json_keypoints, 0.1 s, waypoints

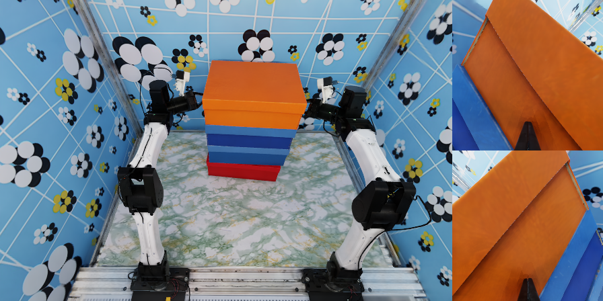R 526 -197 381, 62 76 -17, 55 -58 -60, 0. L 559 154 388, 50 -86 -5, -66 -41 63, 0. Camera -118 73 885, 63 0 -77, 1 -100 0
{"right": {"points": [450.7, -288.2, 400.6, 520.2, -190.9, 386.5, 531.1, -202.5, 374.5]}, "left": {"points": [498.5, 258.0, 393.6, 552.1, 150.2, 394.4, 565.3, 158.5, 381.8]}}

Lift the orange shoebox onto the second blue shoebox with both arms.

{"right": {"points": [444.2, -264.1, 399.3, 507.4, -162.1, 388.1, 519.7, -173.2, 375.9]}, "left": {"points": [492.4, 236.6, 386.3, 535.9, 124.3, 386.9, 549.5, 131.3, 374.0]}}
